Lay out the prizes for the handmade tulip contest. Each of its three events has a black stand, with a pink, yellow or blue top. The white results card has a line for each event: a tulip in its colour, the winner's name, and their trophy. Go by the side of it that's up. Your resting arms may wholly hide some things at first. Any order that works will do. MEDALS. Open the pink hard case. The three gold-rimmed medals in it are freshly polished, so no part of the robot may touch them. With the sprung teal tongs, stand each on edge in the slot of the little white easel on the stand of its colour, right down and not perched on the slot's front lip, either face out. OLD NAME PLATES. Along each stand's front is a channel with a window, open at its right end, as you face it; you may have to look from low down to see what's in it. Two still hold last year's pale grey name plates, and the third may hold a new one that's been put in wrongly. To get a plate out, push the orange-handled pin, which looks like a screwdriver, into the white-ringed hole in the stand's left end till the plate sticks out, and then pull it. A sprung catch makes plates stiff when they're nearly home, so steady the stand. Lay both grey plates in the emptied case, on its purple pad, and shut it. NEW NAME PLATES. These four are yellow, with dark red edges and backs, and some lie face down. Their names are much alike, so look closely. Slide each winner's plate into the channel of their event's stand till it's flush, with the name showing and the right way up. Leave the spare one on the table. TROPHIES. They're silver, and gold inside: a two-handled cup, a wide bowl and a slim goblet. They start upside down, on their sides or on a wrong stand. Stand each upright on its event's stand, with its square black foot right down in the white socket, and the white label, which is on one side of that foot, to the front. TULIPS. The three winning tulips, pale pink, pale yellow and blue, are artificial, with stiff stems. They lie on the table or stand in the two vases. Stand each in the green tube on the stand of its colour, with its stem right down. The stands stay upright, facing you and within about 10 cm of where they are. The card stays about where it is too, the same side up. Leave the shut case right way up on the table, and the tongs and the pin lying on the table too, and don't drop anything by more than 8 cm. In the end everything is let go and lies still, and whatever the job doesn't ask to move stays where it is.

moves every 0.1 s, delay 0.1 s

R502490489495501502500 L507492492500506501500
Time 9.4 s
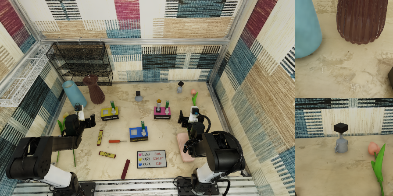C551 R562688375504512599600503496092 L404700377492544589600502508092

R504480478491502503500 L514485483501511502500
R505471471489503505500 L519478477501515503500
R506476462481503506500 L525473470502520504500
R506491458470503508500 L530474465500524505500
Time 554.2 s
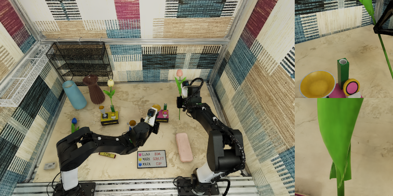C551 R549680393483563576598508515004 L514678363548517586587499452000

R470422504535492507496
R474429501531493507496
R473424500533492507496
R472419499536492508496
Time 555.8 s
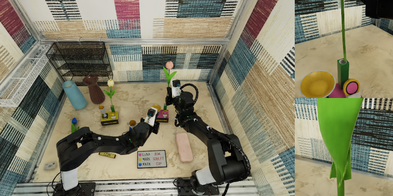C551 R529658394467512594594502533004 L514678363548517586587499452000

R494470492514496503496
R494467492514496503496
R494467492513496503496
R494466491512496503496
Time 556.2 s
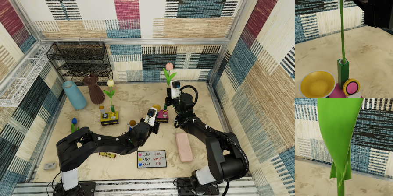C551 R529659394466510594594502534004 L514678363548517586587499452000

R494466491512496503496
R494466491512496503496
R494466491511496503496
R495468492511497502496
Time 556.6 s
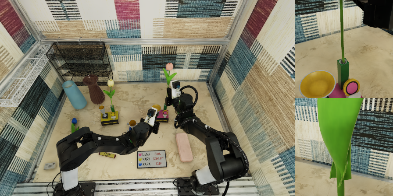C551 R529658394466508594594502534004 L514678363548517586587499452000

R496471493509498502496
R498478495507498501496
R499489497503499501496
R500498500
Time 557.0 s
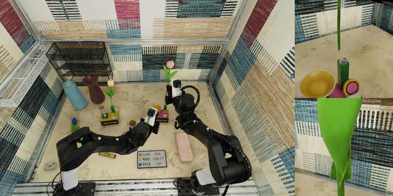C551 R528650392464499593593500536004 L514678363548517586587499452000

R500502501
R500502501
R501503501
R501503501
R500502501
R500502501
R501502501
R500502501
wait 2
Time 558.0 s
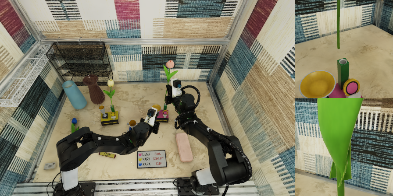C551 R528650392464499593593500536004 L514678363548517586587499452000

hold
hold
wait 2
R501503499 L499496506498506502500
R503507498501499500496 L498492513496511505500
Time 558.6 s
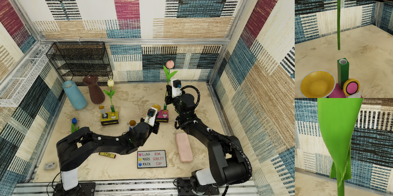C551 R528651392464500593593500536004 L514678364548517586587499451000

R505511497 L497487518495516506500
R506516496 L499482518494520507500
R505514496 L503484513493524508500
R505510499 L506490509492526510500
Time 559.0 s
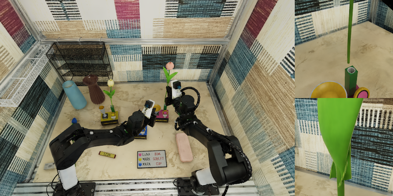C551 R528653391463500593593500537004 L511674372556523579582500442000

R505506500 L506496505492525511500
R505506500 L506500502492523510500
R504507500 L506502498493520509500
R504508500 L506505495495515507500
